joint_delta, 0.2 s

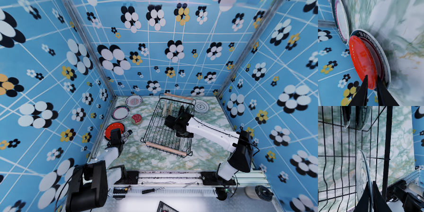R joints 53 102 88 -85 26 65, 236 -117 159, 25 -38 -89, -23 -92 33, 6. L joints 10 69 14 10 -19 72, 262 407 38, 59 44 -68, -55 -41 -73, 19. Camera -47 67 798, 64 1 -77, 1 -100 0

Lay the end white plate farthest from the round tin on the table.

R506539551441515510494 L456379495315466448502
